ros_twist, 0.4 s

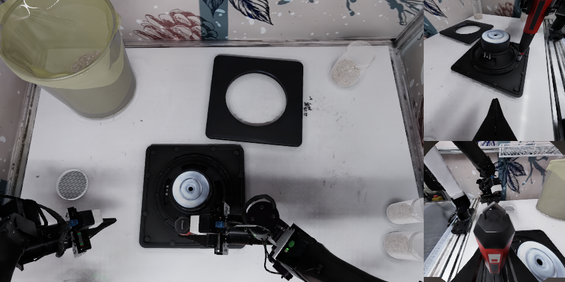R 174 67 172, 3 98 -21, 100 -4 -3, 32. L 190 253 98, 32 -80 -51, -93 -38 1, 0. Camera 147 2 848, 31 1 -95, 0 -100 -1

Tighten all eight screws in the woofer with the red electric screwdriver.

right_twist: {linear: {x: 0.006, y: 0.001, z: -0.004}, angular: {x: 0.00, y: 0.00, z: 0.00}}
right_gripper: {position: 0.000}
left_twist: {linear: {x: 0.000, y: 0.000, z: 0.000}, angular: {x: 0.00, y: 0.00, z: 0.00}}
left_gripper: {position: 0.000}
